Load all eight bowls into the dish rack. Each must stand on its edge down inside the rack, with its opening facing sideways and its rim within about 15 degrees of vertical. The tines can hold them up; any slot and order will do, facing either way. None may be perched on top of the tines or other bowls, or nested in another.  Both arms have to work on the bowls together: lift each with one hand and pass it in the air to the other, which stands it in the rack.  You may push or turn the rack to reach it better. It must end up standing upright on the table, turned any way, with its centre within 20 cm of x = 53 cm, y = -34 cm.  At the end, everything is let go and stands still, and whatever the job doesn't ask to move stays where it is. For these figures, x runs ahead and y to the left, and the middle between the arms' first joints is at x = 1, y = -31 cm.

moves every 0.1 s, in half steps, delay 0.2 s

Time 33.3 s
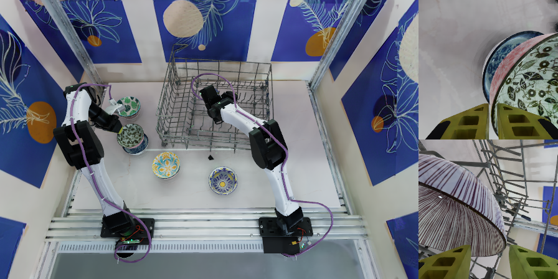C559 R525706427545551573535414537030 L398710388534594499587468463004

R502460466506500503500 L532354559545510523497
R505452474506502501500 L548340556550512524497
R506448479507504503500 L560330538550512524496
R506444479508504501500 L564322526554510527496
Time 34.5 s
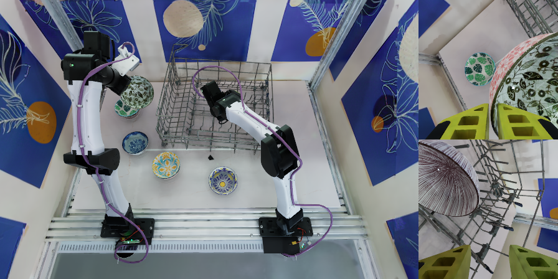C559 R524691416537557573544420540030 L424646397499579561579537452004

R449454460503484558500 L577374535570486483497
R447464455501484557500 L574394539563486479497
R446464453499482557500 L571414542559484477497
R446458451501482557500 L569424544556484472497
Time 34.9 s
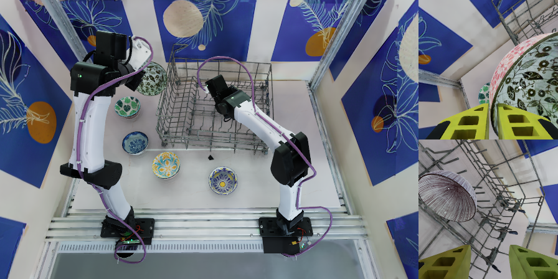C559 R521681411519562576560431541030 L439631396499561579579549464004

R444454451501482557500 L569440535552484471497
R445452449501482559500 L566444529553484469497
R443450446501482559500 L563456520551484467496
R441450444499480559500 L560466516549484465497
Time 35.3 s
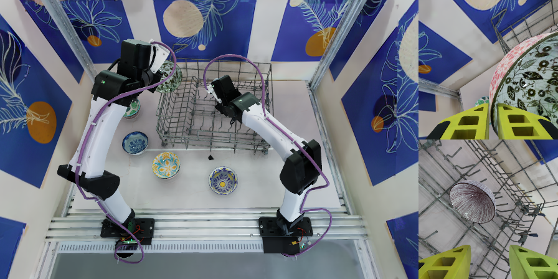C559 R517677402499567574572449548030 L452634398497551586582550473004

R442446442499480559500 L555474508550484463497
R442444440499480557500 L552482504548484462497
R446446439500480555500 L548488493546484460497
R450446440500480553500 L545490486547484458497
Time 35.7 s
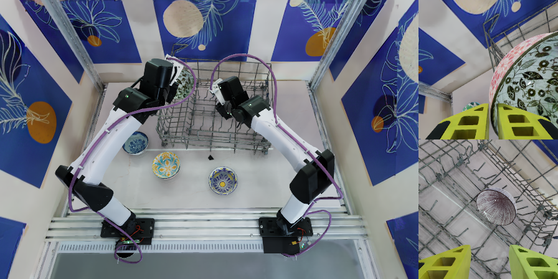C559 R514673395482568571577465553030 L460644397496546589585549479004

R455448447501480549500 L539494475545484458497
R456446451502482545500 L537496468545484458497
R459448460503484539500 L531488463542488459497
R464452465505486536500 L527478462538490458497
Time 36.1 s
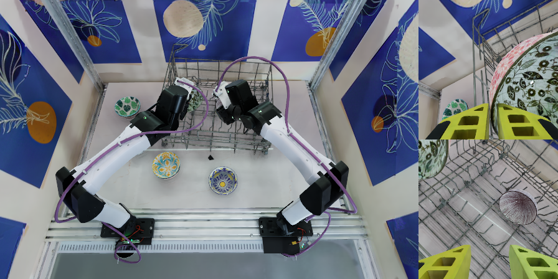C559 R511668385465567566579483559030 L468660389495540592588546485004

R467458471507486530500 L522458472536492462497
R470464476507488526500 L520446479531494463497
R470464484508490524500 L516438491529494467497
R472466487508490522500 L515442495524496470497
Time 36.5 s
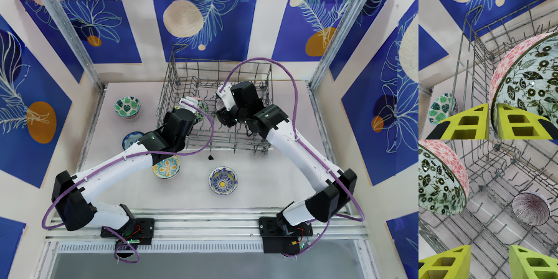C559 R510666381458565564578490561030 L471666382496535594590542488004

R473468491509492518500 L512446500521496474497
R475470491511492518500 L509450504519496475497
R477472494511492516500 L507450507519496477497
R477470494511492516500 L507450507519496477497
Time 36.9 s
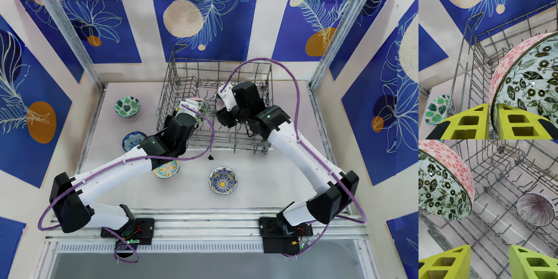C559 R509665379456564563578493562030 L472664380497531595591539490004

R474468497511492516500 L507450507519496477497
R476468497511492516500 L507452507519498477497
R478468500512494514500 L507454505516498479497
R481470504512496512500 L507462503514498482497
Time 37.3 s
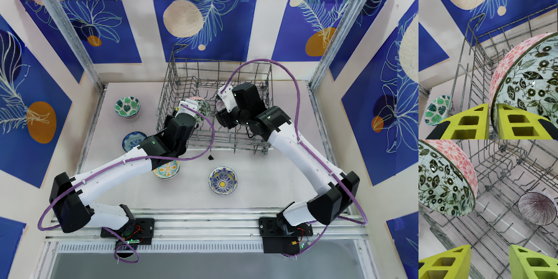C559 R509665378454564562577494563030 L472663380497530595592538491004

R484474509510498510500 L507474503510500488497
R490482510509500508500 L507484503505500493497
R494490509505500505500 L506490503
R499496506 L502496502
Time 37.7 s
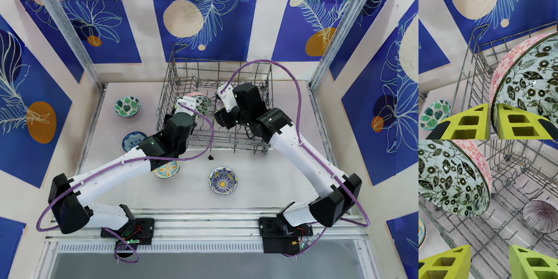C559 R507662378450560563576496565030 L473659381498524597595531494004

R502498502
hold
R504502501
hold
